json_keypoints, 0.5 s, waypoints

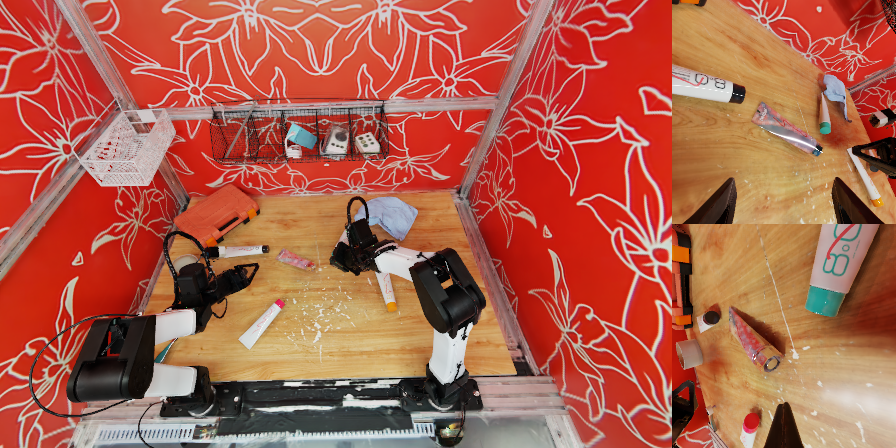R 367 -36 78, 32 60 -73, -19 -71 -68, 0. L 333 220 104, 75 -54 -38, -16 -71 68, 67. Camera -146 -60 888, 64 1 -77, -2 -100 -3
{"right": {"points": [328.5, -108.8, 164.9, 369.3, -29.2, 84.3, 365.6, -43.5, 70.8]}, "left": {"points": [242.3, 284.1, 149.4, 325.8, 188.8, 133.9, 340.0, 250.5, 74.4]}}

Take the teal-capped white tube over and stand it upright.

{"right": {"points": [378.4, -71.6, 199.5, 437.3, -25.6, 102.0, 419.0, -71.7, 83.5]}, "left": {"points": [242.3, 284.1, 149.4, 325.9, 189.2, 133.5, 339.9, 250.1, 74.8]}}
